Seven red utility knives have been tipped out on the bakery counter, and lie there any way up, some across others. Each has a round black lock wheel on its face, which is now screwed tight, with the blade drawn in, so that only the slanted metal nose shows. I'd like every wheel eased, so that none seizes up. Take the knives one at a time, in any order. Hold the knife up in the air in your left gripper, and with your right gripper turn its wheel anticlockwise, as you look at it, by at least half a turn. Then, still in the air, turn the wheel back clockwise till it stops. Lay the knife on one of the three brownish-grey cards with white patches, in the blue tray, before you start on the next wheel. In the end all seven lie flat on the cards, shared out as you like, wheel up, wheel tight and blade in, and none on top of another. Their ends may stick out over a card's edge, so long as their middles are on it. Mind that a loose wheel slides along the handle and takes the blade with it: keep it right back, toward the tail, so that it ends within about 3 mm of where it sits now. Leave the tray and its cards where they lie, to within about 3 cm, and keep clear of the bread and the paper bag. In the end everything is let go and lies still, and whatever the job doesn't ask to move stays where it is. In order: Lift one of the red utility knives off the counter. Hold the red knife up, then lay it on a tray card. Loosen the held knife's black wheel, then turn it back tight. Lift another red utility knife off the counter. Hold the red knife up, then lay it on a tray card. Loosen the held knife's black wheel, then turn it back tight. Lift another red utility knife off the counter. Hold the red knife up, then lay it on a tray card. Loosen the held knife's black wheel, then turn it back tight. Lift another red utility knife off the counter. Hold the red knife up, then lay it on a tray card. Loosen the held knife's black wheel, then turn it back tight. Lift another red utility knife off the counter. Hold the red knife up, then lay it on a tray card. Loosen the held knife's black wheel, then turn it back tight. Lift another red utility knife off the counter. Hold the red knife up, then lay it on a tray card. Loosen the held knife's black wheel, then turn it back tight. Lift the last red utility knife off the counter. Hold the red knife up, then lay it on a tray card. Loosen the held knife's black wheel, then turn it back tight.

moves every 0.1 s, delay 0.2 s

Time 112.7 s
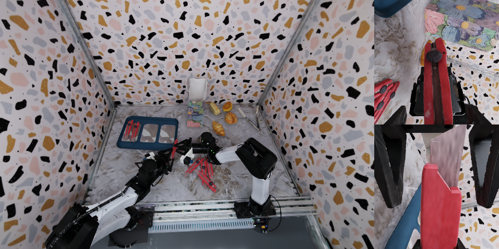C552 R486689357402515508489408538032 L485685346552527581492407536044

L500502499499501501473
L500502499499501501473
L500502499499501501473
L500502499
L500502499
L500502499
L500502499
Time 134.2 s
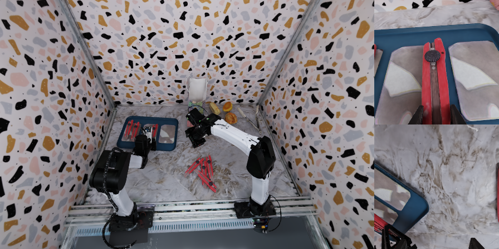C552 R508691365470594517548530417061 L446709388508547588599503489027

R538526452485490480500 L460489534507495501490
R538528450485490479500 L455492538506495501490
R537525451485490480500 L457494530505494502490
R537525451485490479500 L468501518504494502490
R538527450485489478500 L479507510504494502490
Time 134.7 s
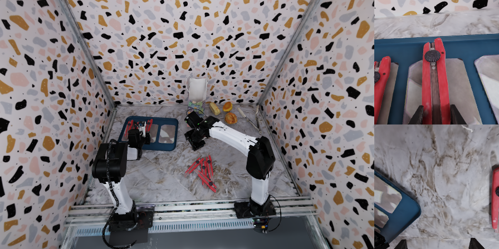C552 R508695363473595516552528419061 L435709399509545589599501490027

R540531447484488476500 L481510508504494502490
R541533446484487476500 L480506508506493503490
R541533447484487476500 L480498509508493503490
R542532449484488476500 L480497508507492503490
R542530451484489476500 L479498507506492503490
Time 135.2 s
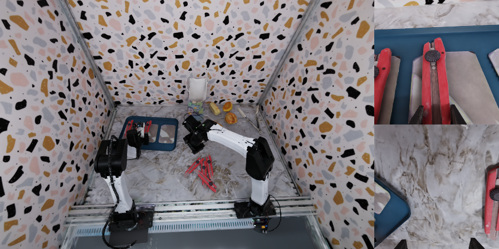C552 R508699359477596515558526423061 L435716400510546588599500488027

R542527454484491477500 L479497506505492503490
R543528454484491477500 L479497505504492502490
R544529453483491477500 L479498504504492502490
R544531452483490476500 L479499504504492502490
R544531452483490476500 L479500504504492502490
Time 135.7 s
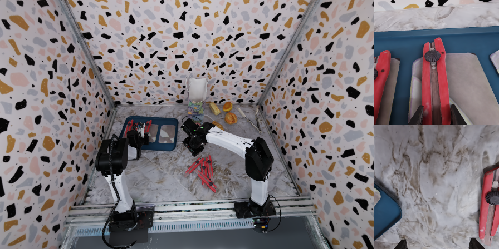C552 R508701358479597515562525426061 L435716400510544589599501488027

R543529453483491476500 L479500504503492502490
R544528454483492477500 L480499504503492502490
R544526456483493477500 L480499503503492502490
R545525457483493477500 L479499503503492502490
R545524457483493477500 L479499503503492502490
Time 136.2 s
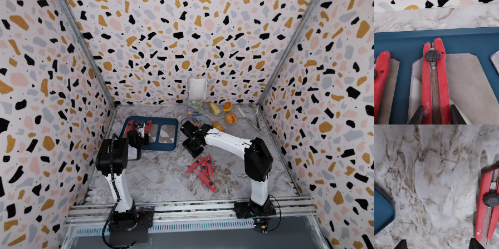C552 R508703356480597515565524428061 L435716400511543589599501488027

R544524456483493478500 L482499503502492502490
R543522458483494479500 L483498502502493502490
R539515464484496481500 L487498501501495501490
R533508471487498484500 L493498501501497501490
R529504475489500487500 L498498501
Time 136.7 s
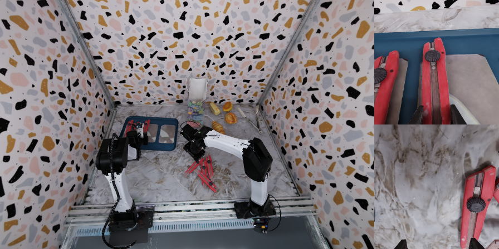C552 R512708352488599509570515430061 L431717401505542591600503493027

R525501478491500489500 L502498501
R521500481492501491500 L503498501
R518500484493501492500 L503498501
R515499487494501494500 L503498501
R511499490496501495500 L503498500
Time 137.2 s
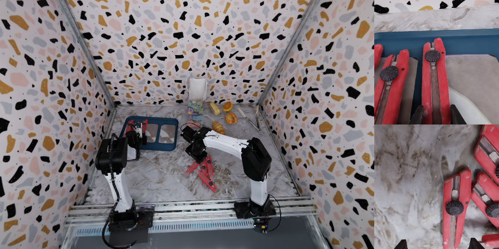C552 R516709348495600504572507431061 L430717401503542591600504495027

R507499493497501497500 L503498500
R504498496 L502499500
R502498498
hold
R499498501
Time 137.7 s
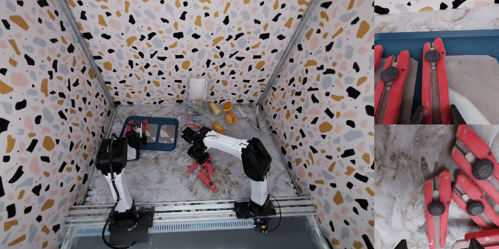C552 R519709346499600500572500430061 L430716401503542591600504495027

R499498501
R499498501
R499498501
R499499501
R499499501
R499499501
R499499501
R497502501498500503486 L500499500500500500514
R496506500496499506486 L500500500500500500508
R493512498493499509492 L500500500500500500506
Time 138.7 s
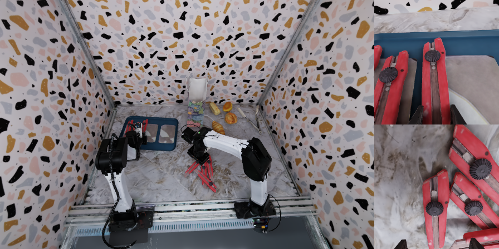C552 R519709345499600500571500430055 L430716401503542591600504495028

R492516498491498511500
R491521500493498509500 L500495499
R491525500496498507500 L500488499
R492523499497498504500 L500488499
R494521499498498502500 L500482499
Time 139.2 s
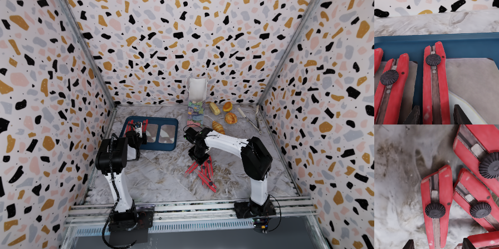C552 R517713344490599493571502430047 L430716401503541591600504495035

R494517501498498501500 L500482499
R496517500 L500483499
R497517499497498500500 L500484499
R498517498497498500500 L500486500
R499517497497498499500 L500487500
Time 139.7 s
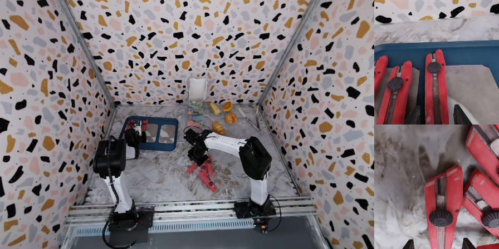C552 R516716345488599493571504430047 L430710401503540592600504495035

R499517497497498499500 L500486501
R499516498497498499500 L500484502
R499516498497498499500 L500484503
R499514498497498499500 L499486503
R499514498497498499500 L499488504
